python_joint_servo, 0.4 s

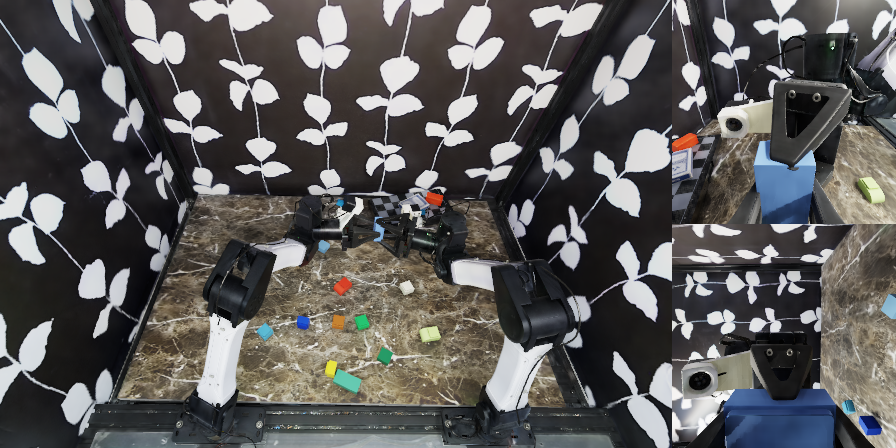R joints 13 108 56 48 -60 87, 422 -72 215, 33 94 -4, -3 -3 -100, 63. L joints -25 126 81 43 64 1, 424 -58 213, 2 -100 -1, -100 -2 3, 31. Camera -125 52 898, 64 -1 -77, 0 -100 1
right.servo_j([0.222, 1.889, 0.978, 0.840, -1.049, 1.526])
right.gripper.move(0.063)
left.servo_j([-0.437, 2.200, 1.412, 0.751, 1.117, 0.016])
left.gripper.move(0.031)

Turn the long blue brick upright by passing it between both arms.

right.servo_j([0.221, 1.886, 0.976, 0.846, -1.048, 1.526])
right.gripper.move(0.023)
left.servo_j([-0.437, 2.202, 1.410, 0.752, 1.117, 0.019])
left.gripper.move(0.051)
